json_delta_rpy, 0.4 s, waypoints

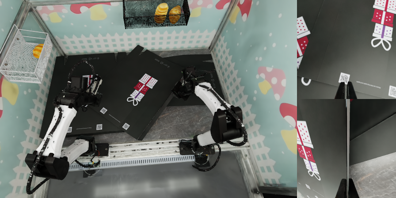R 300 -182 116, 24 38 -89, -53 -72 -45, 2. L 246 243 190, 50 -22 -84, -38 -93 2, 0. Camera -166 -7 965, 46 -2 -89, -2 -100 1

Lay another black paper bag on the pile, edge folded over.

{"right": {"position": {"x": -26.3, "y": -35.4, "z": -1.1}, "rotation": {"roll": -6.0, "pitch": 5.1, "yaw": -11.1}, "grip": 0.00}, "left": {"position": {"x": 4.8, "y": -48.1, "z": 0.2}, "rotation": {"roll": -0.9, "pitch": -2.5, "yaw": -1.8}}}
